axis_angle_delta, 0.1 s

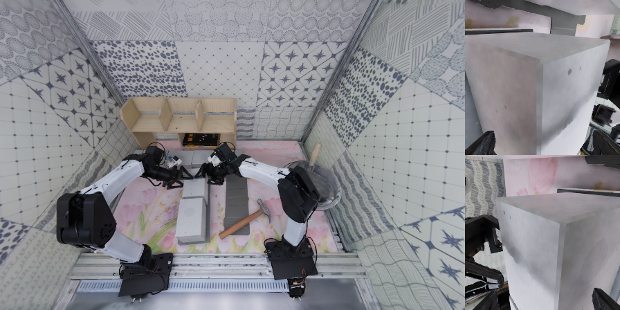R 305 59 164, 3 79 -61, 1 -61 -79, 75. L 306 143 156, -1 -73 -68, 0 -68 73, 78. Camera -75 -44 804, 63 -6 -78, -10 -100 0

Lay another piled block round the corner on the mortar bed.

right position: -0.5 0.1 -0.8; rotation: -0.54 0.79 -0.27 1.9; gripper: 7.5
left gripper: 7.9
